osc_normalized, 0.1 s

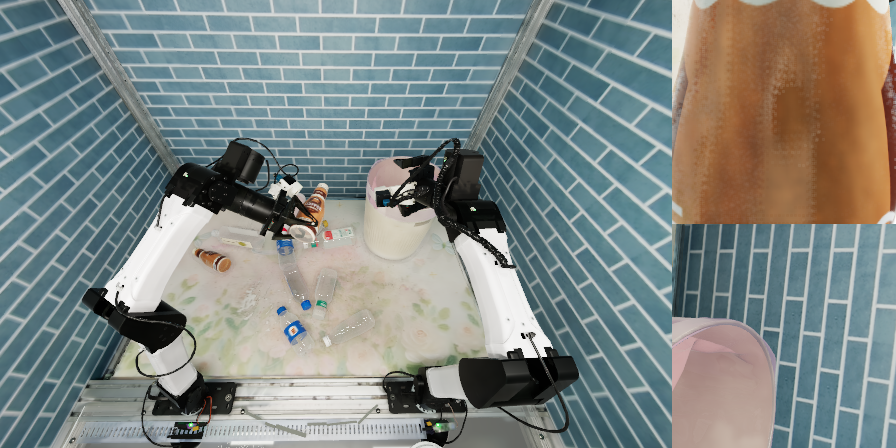R 428 -227 391, 84 41 -37, 36 12 93, 94. L 283 -2 374, -9 -86 -50, -11 -49 86, 55. Camera -55 -60 797, 64 -1 -77, -1 -100 1

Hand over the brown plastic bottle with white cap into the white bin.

[-0.066, 0.058, -0.012, 0.034, -0.028, 0.095, -1.00, 0.000, 0.000, 0.000, 0.000, 0.000, 0.000, 0.24]
